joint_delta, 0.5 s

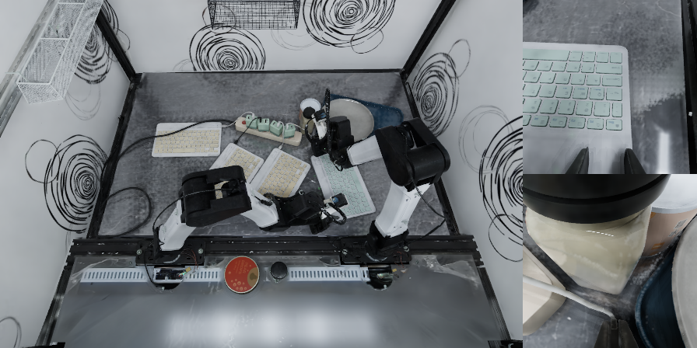R joints 16 107 40 28 -4 -3, 403 -166 14, 70 29 -66, 39 -92 0, 9. L joints -81 121 55 37 1 -1, 113 -194 19, 21 -82 -53, -97 -25 0, 27. Camera -168 28 854, 45 0 -89, -1 -100 -1

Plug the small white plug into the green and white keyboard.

R524446480477551539491 L502502500487507503499
